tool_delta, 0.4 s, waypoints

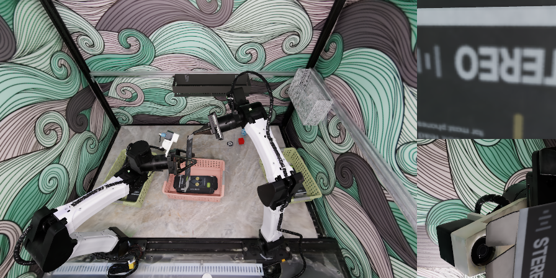R -47 478 441, -95 29 -13, 31 69 -65, 1. L -65 560 382, 99 3 16, 14 -64 -75, 93. Camera 883, 0 76 65, 100 1 0

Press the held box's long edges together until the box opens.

R500500500500500500499 L495499497497499498501
